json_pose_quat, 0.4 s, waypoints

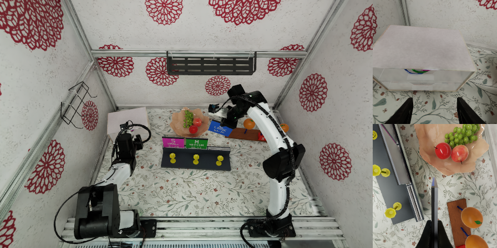R 425 -113 228, 25 30 -92, 93 -33 14, 6. L 396 353 152, 88 17 -44, 23 -97 8, 56. Camera -115 75 894, 63 -1 -78, 0 -100 0
{"right": {"position": [0.425, -0.113, 0.228], "rotation": [0.050, -0.791, -0.578, -0.192], "gripper": 0.006}, "left": {"position": [0.396, 0.353, 0.152], "rotation": [0.027, -0.839, -0.119, -0.531], "gripper": 0.056}}

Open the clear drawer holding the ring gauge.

{"right": {"position": [0.382, -0.123, 0.187], "rotation": [0.086, -0.719, -0.683, -0.094], "gripper": 0.000}, "left": {"position": [0.410, 0.383, 0.131], "rotation": [0.065, -0.838, -0.106, -0.531], "gripper": 0.074}}
